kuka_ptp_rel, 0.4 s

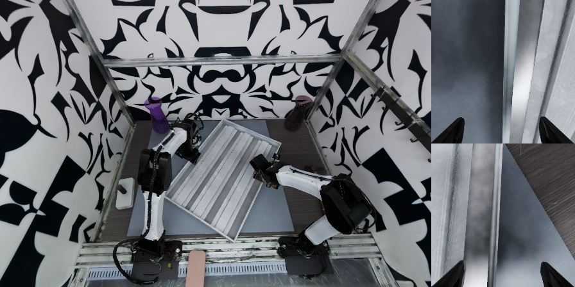R joints 32 93 51 -35 26 59, 305 -205 45, 42 -27 -87, -51 -86 2, 74. L joints -15 127 106 -68 -1 18, 415 195 53, 0 1 -100, -53 -85 -1, 74. Camera -101 72 880, 60 -2 -80, -3 -100 0

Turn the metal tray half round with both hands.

R: PTP_REL {A1 -0.05, A2 0.45, A3 -0.52, A4 1.05, A5 -0.02, A6 0.16}
R: GRIP(74.0)
L: PTP_REL {A1 0.04, A2 -0.08, A3 0.04, A4 -0.06, A5 0.05, A6 0.05}
L: GRIP(74.2)
